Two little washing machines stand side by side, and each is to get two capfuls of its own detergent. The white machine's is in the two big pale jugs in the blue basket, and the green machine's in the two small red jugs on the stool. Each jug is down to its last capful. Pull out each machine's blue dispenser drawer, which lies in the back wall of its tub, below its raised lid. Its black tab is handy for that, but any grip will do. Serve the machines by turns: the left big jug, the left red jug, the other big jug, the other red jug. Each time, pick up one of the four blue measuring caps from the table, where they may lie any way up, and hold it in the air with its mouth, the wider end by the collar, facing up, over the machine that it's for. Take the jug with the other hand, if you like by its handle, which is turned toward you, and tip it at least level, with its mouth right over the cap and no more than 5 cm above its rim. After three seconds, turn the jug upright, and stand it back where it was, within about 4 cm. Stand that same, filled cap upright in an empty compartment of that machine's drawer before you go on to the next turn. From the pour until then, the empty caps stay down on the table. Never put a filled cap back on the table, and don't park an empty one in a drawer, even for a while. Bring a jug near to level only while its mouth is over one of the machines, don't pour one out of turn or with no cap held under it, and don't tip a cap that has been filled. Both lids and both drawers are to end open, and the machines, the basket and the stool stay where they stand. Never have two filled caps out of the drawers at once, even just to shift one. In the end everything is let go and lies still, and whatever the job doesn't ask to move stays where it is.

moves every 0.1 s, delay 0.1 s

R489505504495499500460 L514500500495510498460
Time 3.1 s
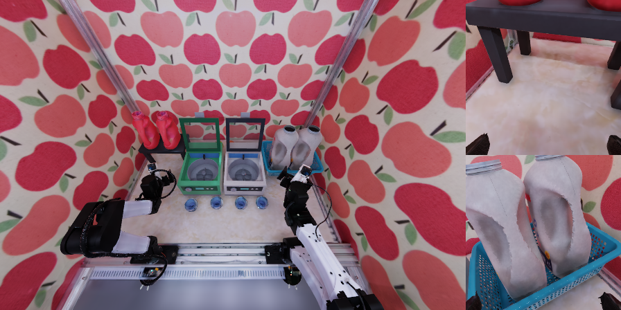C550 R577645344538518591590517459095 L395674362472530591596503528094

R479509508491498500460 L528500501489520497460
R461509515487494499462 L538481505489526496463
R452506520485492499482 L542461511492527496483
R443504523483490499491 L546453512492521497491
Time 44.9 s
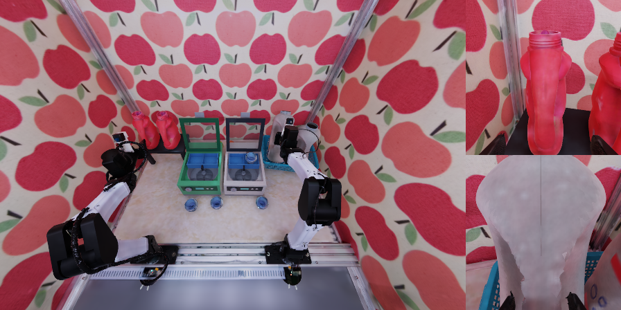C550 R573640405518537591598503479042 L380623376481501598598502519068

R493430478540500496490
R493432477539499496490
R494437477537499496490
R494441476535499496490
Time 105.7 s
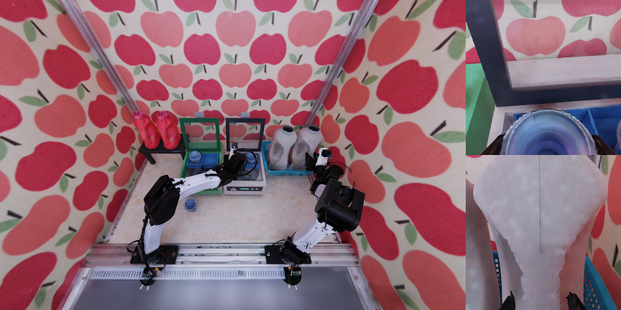C550 R609652379494504600600504506042 L504658380508538592600502491066

R498501496 L500515502
R498501496 L500515502
R498500496501500501527 L500514501500498502521
R499500498501501501527 L500509501500499502521
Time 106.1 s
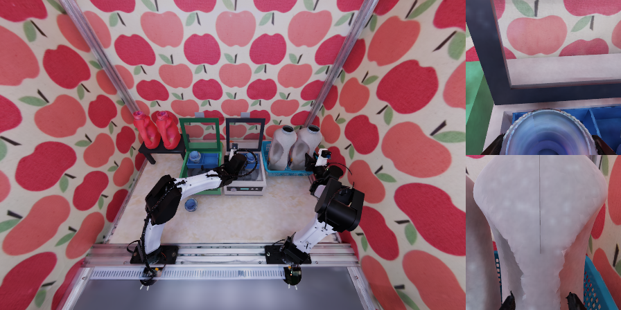C550 R609652378494503600600504506043 L504660380507538592600502492067

R500500499500500501525 L500503501500499501518
R500509499496501503500
R501514499494501505500
R501515499494501505500
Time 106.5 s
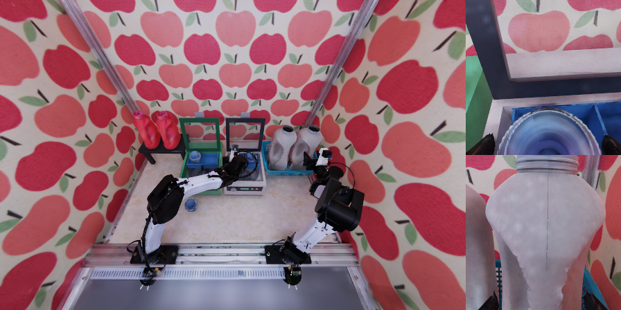C550 R609648378494498600600501506068 L504662380505538592600503493086

R501514500494500504500 L501498500
R501512500495500503500 L501498500
R500508500496500502500 L501498500
R500504500 L501498500
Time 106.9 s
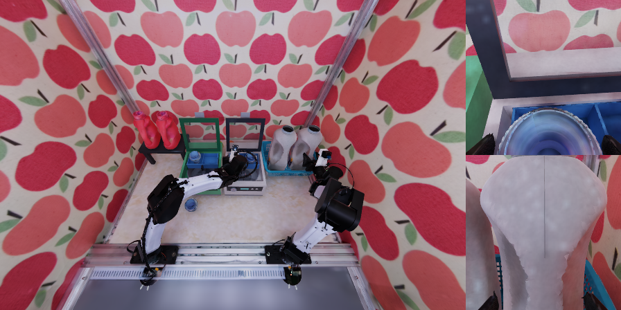C550 R609651378494501600600504506068 L504662380505538592600504493086

L501498500
hold
R500497500
R500496500
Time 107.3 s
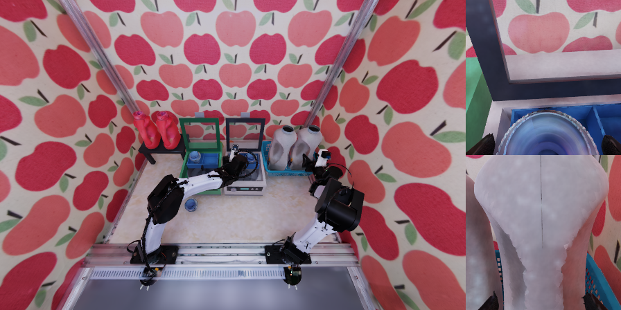C550 R609653378494504600600506506068 L504661381505537593600503493086

R500496499
R500496500
R500497500
R500498500
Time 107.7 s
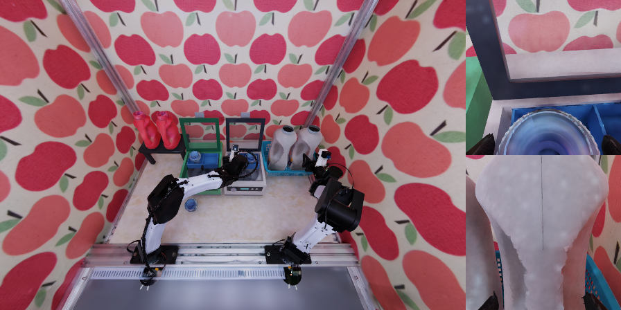C550 R609652378494504600600506506068 L504662381505538592600504493086

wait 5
R498497484501498500500 L498488494499500501500
R495496468500496500500 L496477487498500503500
R488497453498496500500 L490455484501501501500
R483497446497496500500 L483432483506502497500
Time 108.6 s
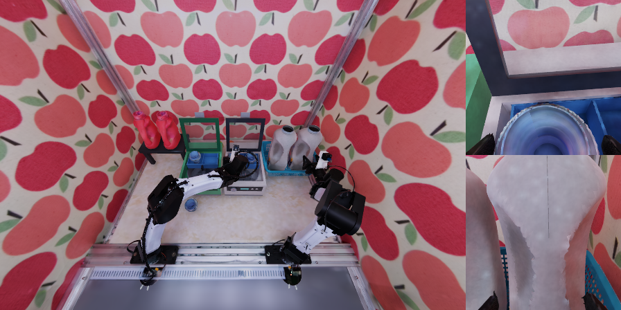C550 R608652372494504600600506506068 L504662379505540591600506492086

R458504456494492499500 L459425489512502494500
R438514468490490499500 L438436494515502494500
R424521477487488499526 L422459498514502498482
R419524481485487500526 L418470504513502499482
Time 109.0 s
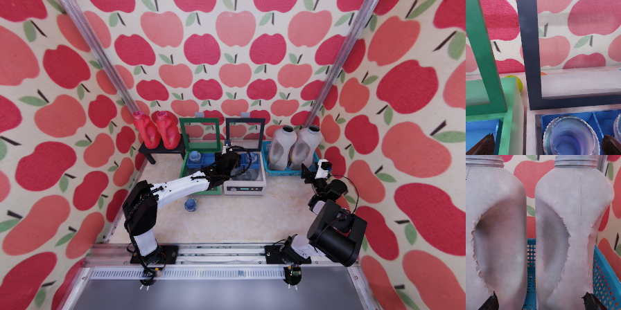C550 R595649358489506599599501511074 L492643374508532594600502491081

R424525481484490499514 L421471503513504499491
R429527480483493498500 L426467500514506499500
R431527481483494497500 L428465498515507498500
R433526481483495497500 L429465497515507498500
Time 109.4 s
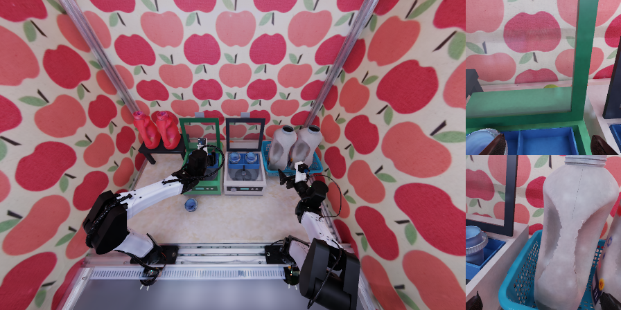C550 R565648351472512595596496529093 L463639375505525597600503494068

R437524484485496496500 L430468496514507499500
R440523485486497496500 L431469495514508499500
R443521487487497495500 L434471495514507500500
R445516489489498495500 L437473494513507500500
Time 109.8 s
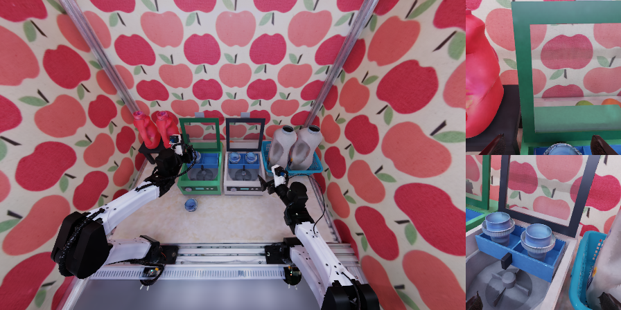C550 R538649344459520589590494543093 L435631376503514599600501497068

R443508489491499496500 L447476494512506501500
R440502490493499498500 L453478494511506501500
R436504488492500499500 L461483494509504502500
R434508486491501500500 L464486493508501502500
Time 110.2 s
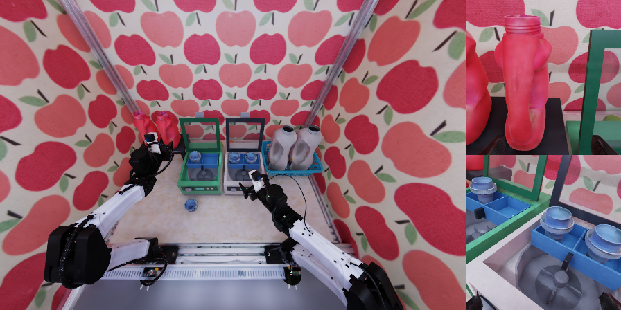C550 R514652336449529581583493555093 L412626376500507600600499500068

R433512481491503500500 L481489493506502502500
R433514479491504501500 L494492494505503503500
R434518476492505501500 L503493494505504503500
R434520474492506502500 L503494494504503503500
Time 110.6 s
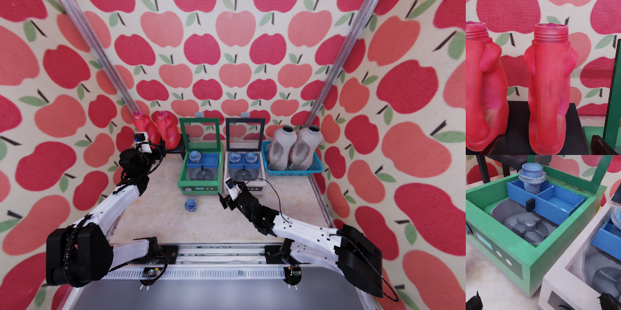C550 R488658326444539573578496562093 L405624376499504600600499501068

R436522473492506502500 L502494494504502502500
R438521473492505502500 L501495494504502502500
R445519477493505501500 L500494495504501502500
R452520478494504499500 L500493496503501502500
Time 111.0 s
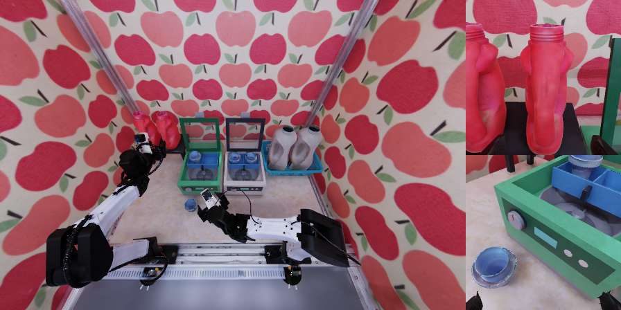C550 R465665314443545568576500564093 L406624375501503600600500499068

R461519482495503498500 L500494498
R467518485496502498500 L499498499
R481514493497502498500
R492512498498503498500 L499502500
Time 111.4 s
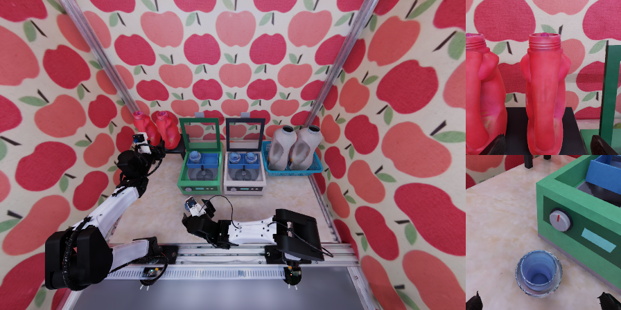C550 R450669307441547566576503565093 L405622374502500600600501498068

R500510501499503497500 L500502500
R500509502499503497500 L500502500
R500509501499502497500 L500502500
R499509501499502497500 L500502500
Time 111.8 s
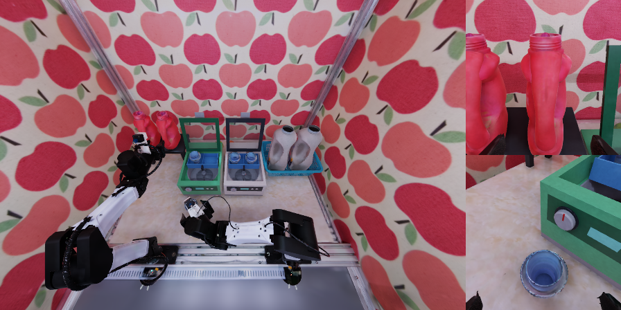C550 R450669307442548566576503565093 L405622374502500600600501498068

R499508501 L500502500
R500506500 L500502500
R500503500 L500502500
hold
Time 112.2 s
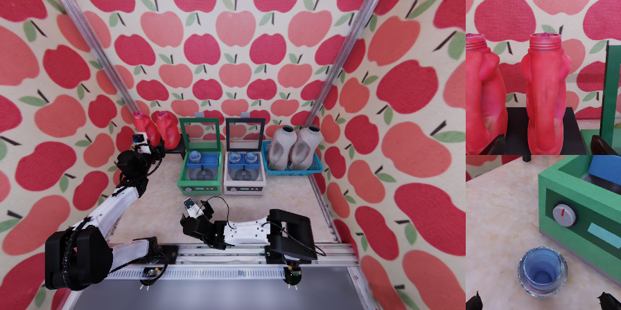C550 R450671307444550566577502563093 L405622374502500600600501498068

L500502500
L500502500
hold
hold
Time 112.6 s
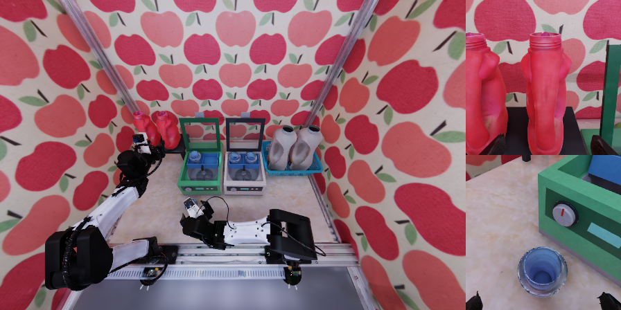C550 R450671307444550567577502563093 L405622374502500600600501498068

hold
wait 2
R492506505501499502500 L500501511503500500500
R484512511501498504500 L500502522505500500500
R481521516501498504500 L501510534504500500500
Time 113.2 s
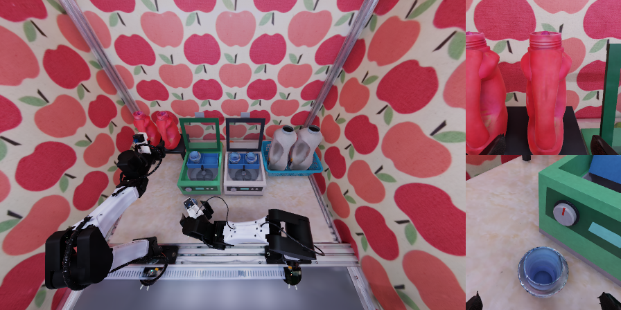C550 R449674307444550567577502563093 L405624376502500600600501498068

R481523518501498503500 L502513540503501500500
R484516518500499504500 L502504539505501500500
R485510515500498504500 L503498536506501500500
R486506512500498504500 L503493530506500500500
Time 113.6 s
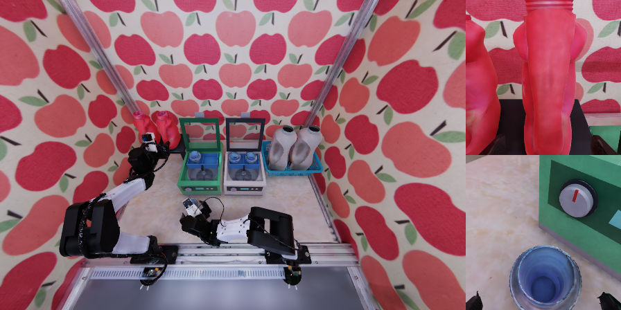C550 R446683312446551567578500563093 L405634386502505600600501498068

R487506511500498504500 L503492527506500501500
R490508510500498503500 L502491523505500501500
R492510510500498502500 L502491521505500500500
R494505507 L502491515504500500500
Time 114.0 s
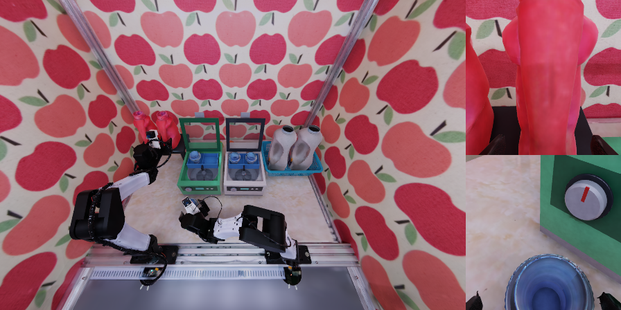C550 R443687314446550567578501563093 L405635393503504600600501497068

R495500505 L502490511504500500500
R496496503500498502500 L502490508504500500500
R496495503500498502500 L502491507504500500500
R496496503 L502492507504500500500
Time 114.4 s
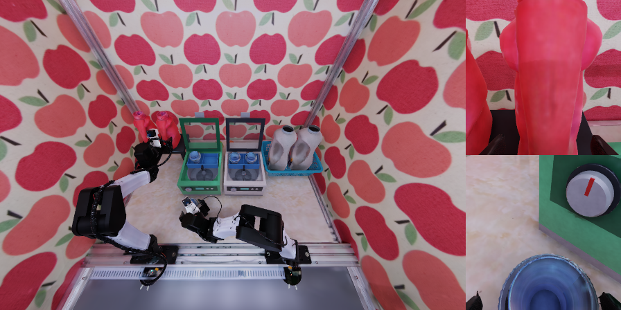C550 R442688315446550567578501563093 L405635395503504600600501497068

R497497502 L502492507504500500500
R498498501 L501493506503500500500
L501494503
L500496501
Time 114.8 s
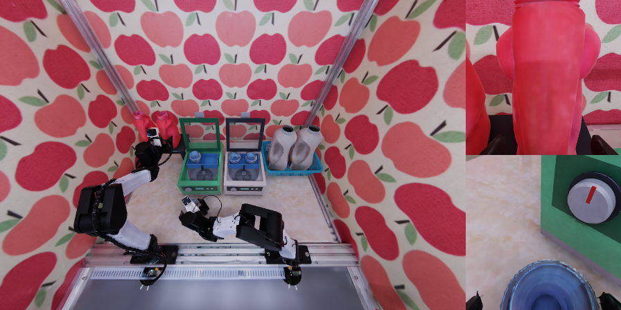C550 R441687316444550566577502564093 L406633396503501600600501497068

hold
hold
hold
hold
R501500501500500500460 L500501500500500500460
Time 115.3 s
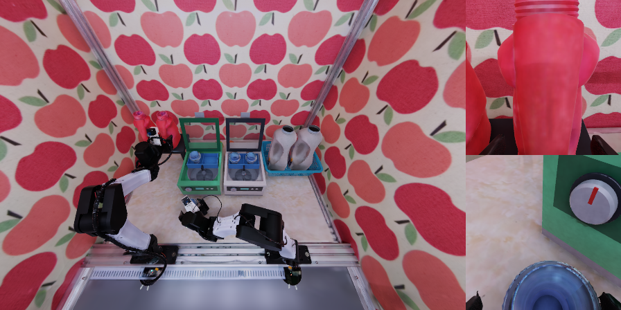C550 R441687316444550566577502564093 L406633396503500600600501497068

R501500500500500500460 L500501500500500500460
R500500500500500500460 L500501500500500500460
R500500500500500500460 L500501500500500500469
R500500500500500500460 L500501500499500500470
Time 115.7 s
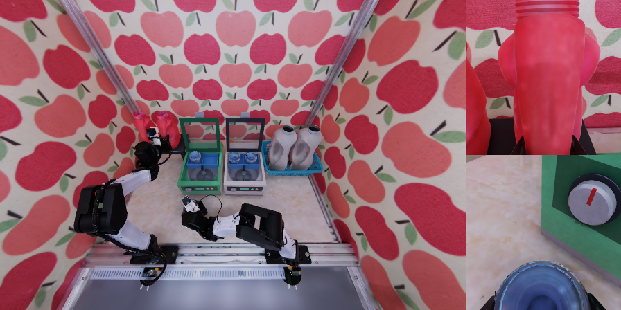C550 R441687316444550566577502564066 L406633396503500600600501497031

R500500499500500500460 L500501500500500500470
L500501500500500500470
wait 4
R504492499499500497490 L501488500500501501490
R508484498498500493490 L502475500500501502490
R509463500499500493490 L505460494503504509490
R509443503500500494490 L509447486508508516490
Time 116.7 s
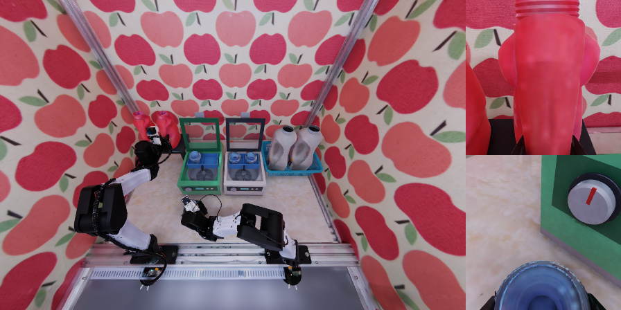C550 R442686316445552566577500564066 L406632397503502600600502497031

R507425509501500498490 L513449470513512528490
R508419514502501499490 L517454459517517537490
R509424522502500499490 L515472450516518542490
R509430527502498499490 L515489447514519544490
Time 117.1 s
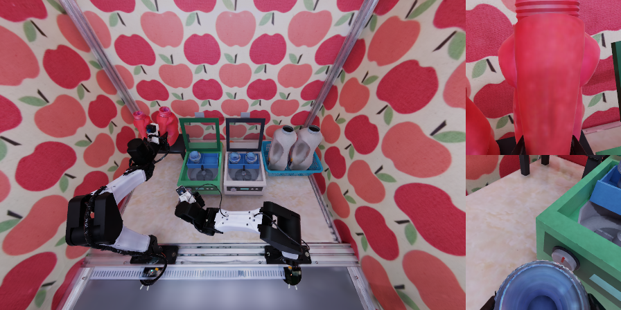C550 R441662319444549567577501563066 L409623390514497599596525487031

R509439538502497499490 L517495447513520543490
R509445547502496500490 L519495447513522542490
R510455552502496500490 L518491452513519540490
R509464553501496500490 L517492457513517538490
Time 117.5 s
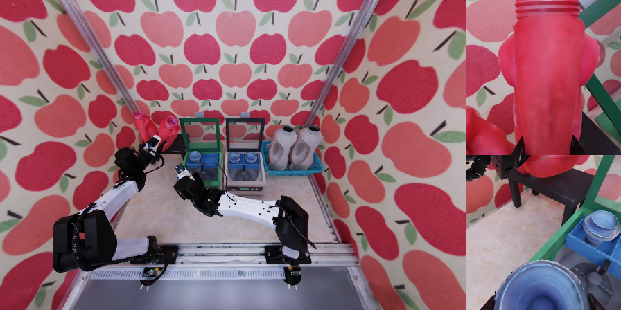C550 R443641335443543570578502562066 L412624376532498595576560476031

R507478547501496499490 L512496469512511533490
R503492543500496498490 L507500477511506529490
R502503536499497497490 L503504484507503521490
R502505531498498497490 L501504487505501515490
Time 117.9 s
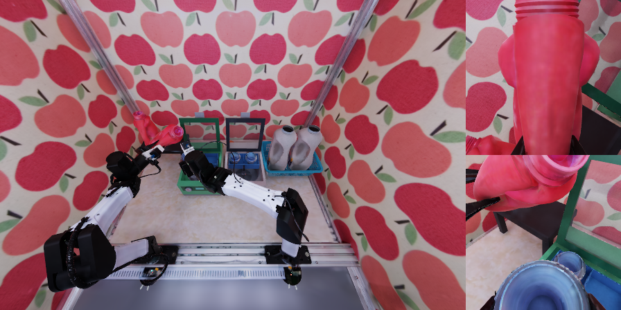C550 R447629353442538572579503561066 L415623368542499591552583477031

R501504518498498498490 L500501489504501510490
R499502507 L500499490503501506490
R497503499499498498490 L500497491502501504490
R497504498499498498490 L500497492502501503490
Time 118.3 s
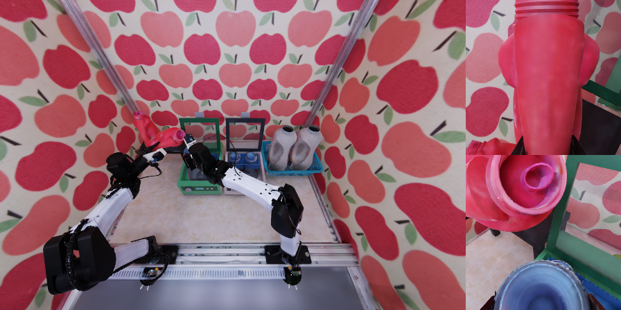C550 R448629360443539572579503561066 L415625367542500591544587479031

R497504498 L500497492
R497504498 L500496492
R497504498 L500496493
R498503499 L501498496
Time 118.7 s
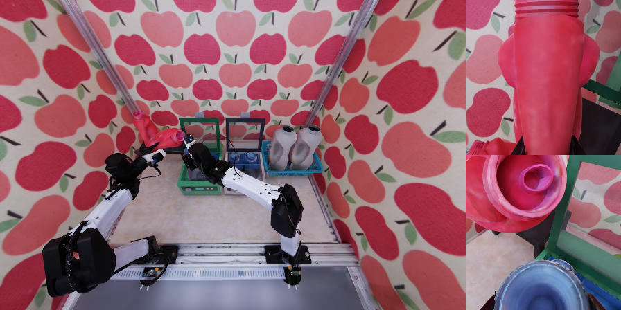C550 R447629360442540572579503562066 L415624365542500591542588480031

R500502500 L501501498
L500503500
hold
hold
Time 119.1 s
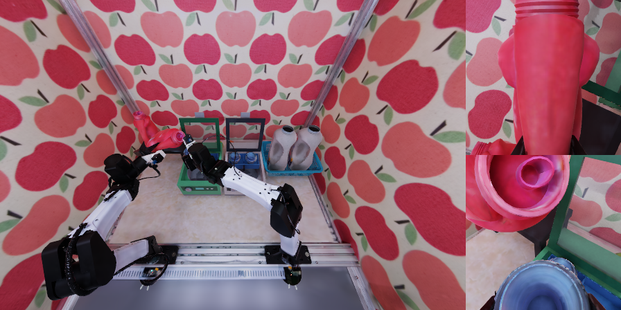C550 R447630360442541571578502562066 L415624365543500590542589480031

hold
L500499498503500509490
L500498497506500520490
L502492493510500528490
L503484490513500532490
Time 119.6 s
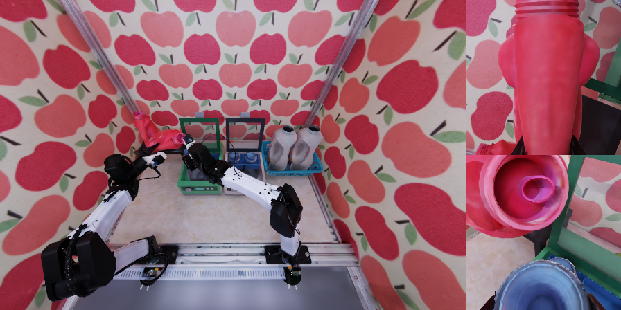C550 R447630360442541571578502562066 L415625364543502590533593482031

L505476488515500532490
L506470487516500531490
L508470489515499528490
L510472492513499525490
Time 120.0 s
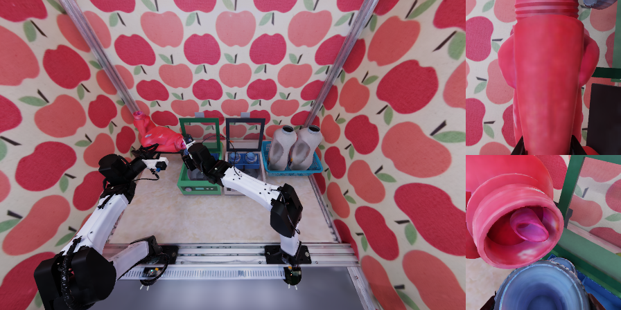C550 R447630360442541571578502562066 L415619359542503591501600496031

L512474495510500518490
L514475496509502512490
L512481497506503507490
L510484497504503504490
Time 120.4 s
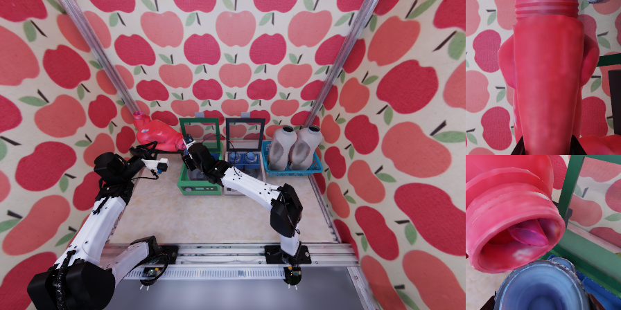C550 R447630360443541571578502562066 L416615358540503591486599503031

L510486497503503502490
L510487498503503501490
L509488498503503501490
L509488498502503500490
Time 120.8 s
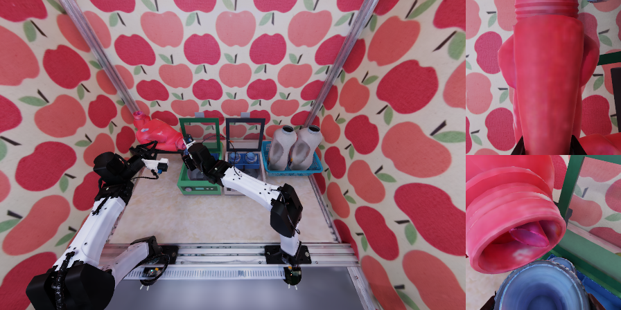C550 R447630360443541571578502562066 L416615358540503592484599504031

L509488498502503500490
L508490498502503500490
L500496499
L495501501
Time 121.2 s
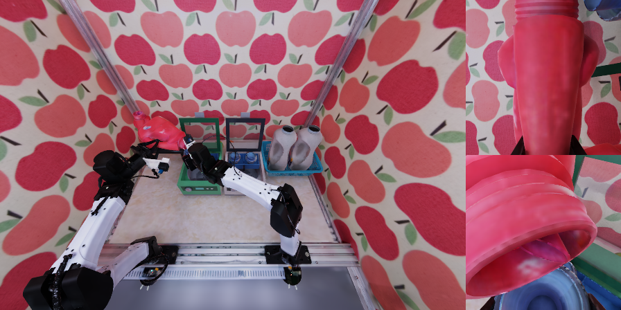C550 R447630360443541571578502562066 L420611357544501590483598508031

L495502502
L495502502
L496502502
L496502502
L496502502
L497502501
L498502501
L499502501
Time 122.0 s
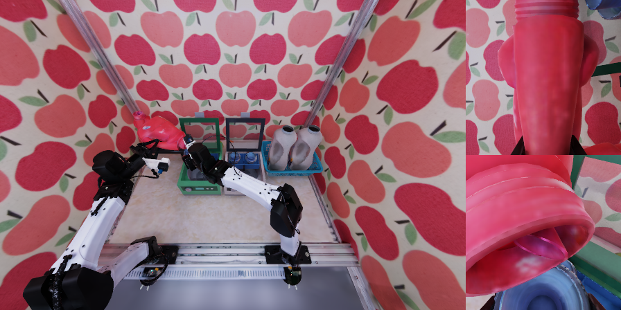C550 R447630360443541571578502562066 L420611357544501590483598508031

L499502501
hold
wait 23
L497500502497501490490
L494500503493502479490
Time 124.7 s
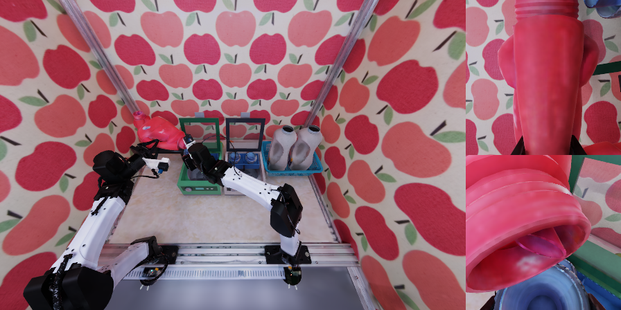C550 R447630360442541571578502562066 L419612358543501590484598507031

L490505509489502470490
L491507513487503465490
L492512515485503461490
L494515515484503459490
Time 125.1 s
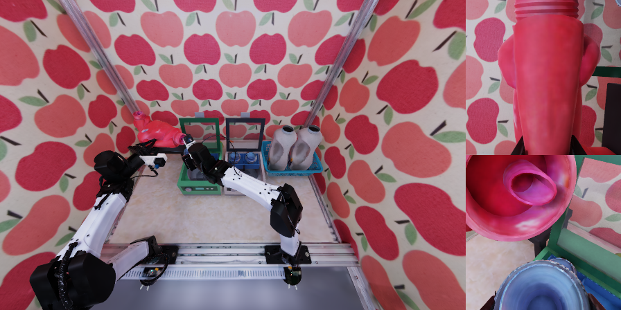C550 R447630360442541571578502562066 L415615361542499591511599496031

L494513513483502458490
L495510512483501458490
L493501516486498458490
L491497520487494458490
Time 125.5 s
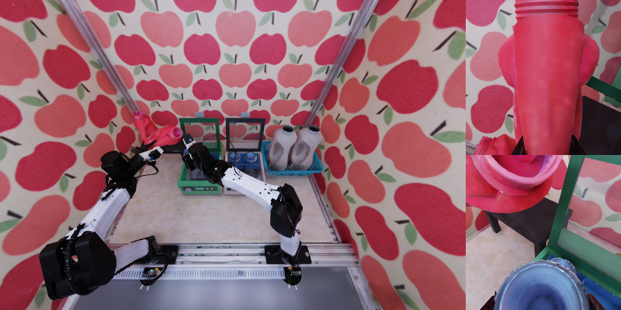C550 R447630360442541571578502562066 L413621366540500592549584479031

L489494528489489458490
L487489534491485458490
R506505507499502500490 L488483539494483459490
R511510513498504500490 L487479541495481460490
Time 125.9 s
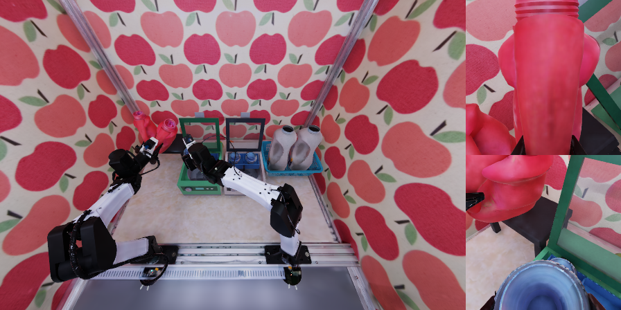C550 R447630360442541571578502562066 L409624375530501596581553475031

R519518523497506499490 L487479540496481463490
R527527531496509498490 L488480539496482466490
R532537537494510496490 L491482534497485471490
R533546538493510495490 L494485530498487475490
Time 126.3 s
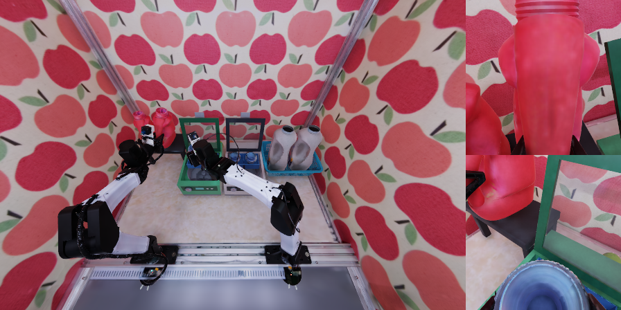C550 R453630366446540574582503557066 L406621388512499599597520488031

R528549535493509495490 L498493523499491482490
R525550532493508496490 L501500518501494488490
R516549522495506497490 L502505511502497494490
R509548514496504499490 L504505507503499498490
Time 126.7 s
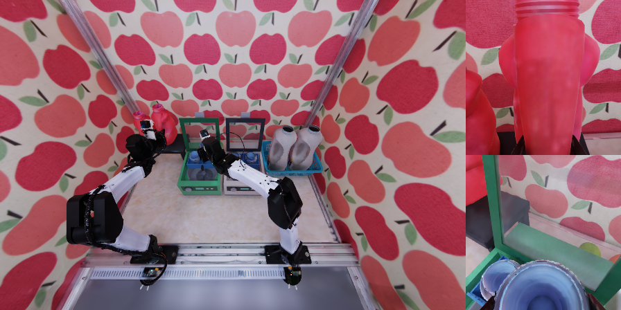C550 R463639378456544578587503548066 L404622395503502600600502497031

R504548506497502499490 L505503503505501500490
R502547503497501499490 L506506501505501501490
R502542502497501498490 L506511501504501501490
R503539502497501498490 L506512502503501501490
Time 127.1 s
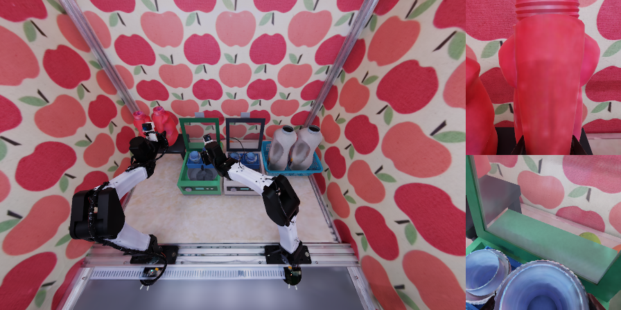C550 R464650380457546578588503547066 L404626396502501600600500498031

R504536501497501498490 L506513502502501501490
R505536500496501497490 L506514502501501501490
R505531500496501497490 L507508502
R504526500497501498490 L506502502
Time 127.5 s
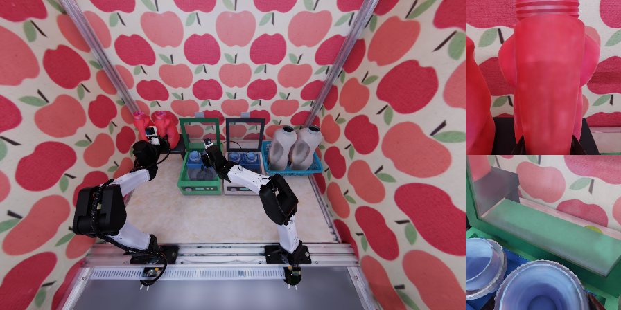C550 R464655380457547577588503547066 L404632396502502600600500498031

R504522500497501498490 L507502501
R504521500497501498490 L506501501
R504521500497501498490 L506501501
R504522500496500497490 L506501501
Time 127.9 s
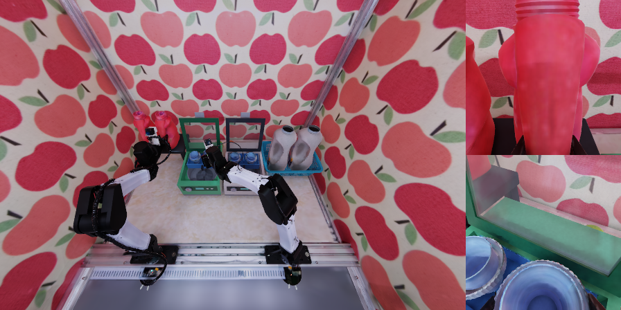C550 R464656380457546578588503547066 L404632396502501600600500498031

R504520500496500497522 L506501501500501501538
R504514500497500498522 L504501501500501501538
R503507499498500499519 L501501501500501501531
R501503498 L499504501
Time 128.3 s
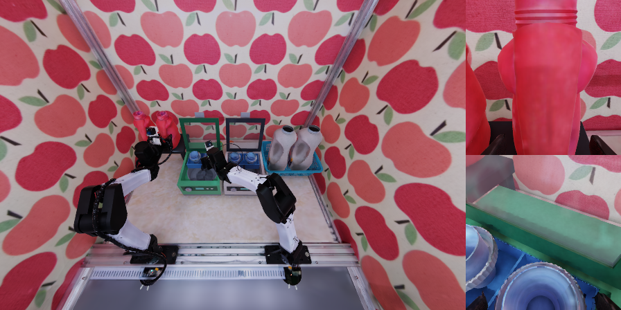C550 R465661380459549577589502546086 L406631396503499600600501497067

L499506500
L500505500
L500504500
L500504500
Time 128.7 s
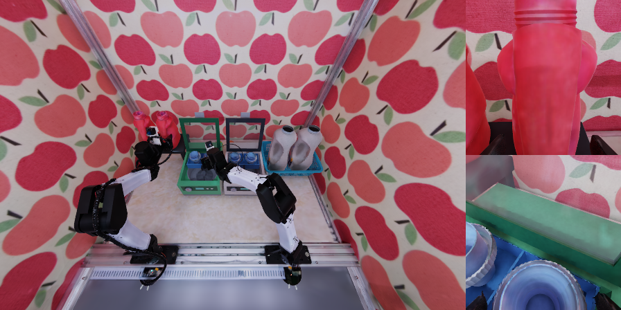C550 R465661380459550576589503546086 L406632397503499600600501497067

L500504500
L501504500
L501504500
L501503500
L500502500
hold
